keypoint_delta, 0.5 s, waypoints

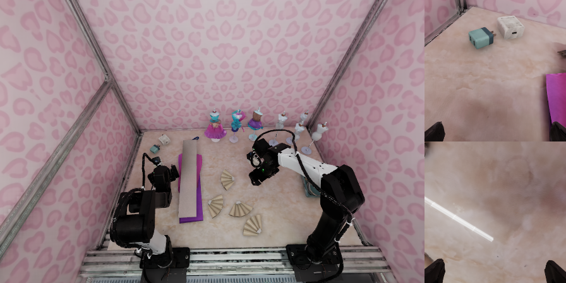R 222 800 427, -7 99 9, 82 1 57, 89. L -277 804 485, -28 47 84, 93 -8 35, 93. Camera 878, -2 77 64, 100 2 0

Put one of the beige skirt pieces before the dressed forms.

R330508503495498594542494471 L500500500500500500500500500
